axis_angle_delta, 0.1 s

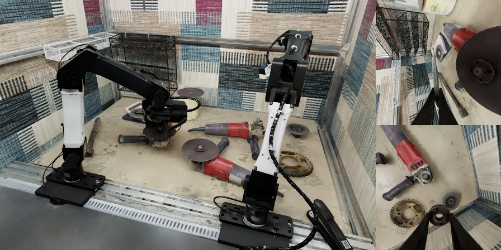R 478 -345 218, 31 15 -94, 89 -41 23, 38. L 275 135 168, 76 51 -41, -34 -24 -91, 8. Camera -531 -268 600, 84 26 -48, 29 -96 -1

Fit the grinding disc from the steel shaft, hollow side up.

right position: 0.0 0.0 0.0; rotation: -0.36 -0.91 -0.22 0.1; gripper: 0.0
left position: 2.2 -4.5 1.7; rotation: -0.15 -0.57 -0.80 6.6; gripper: 0.0
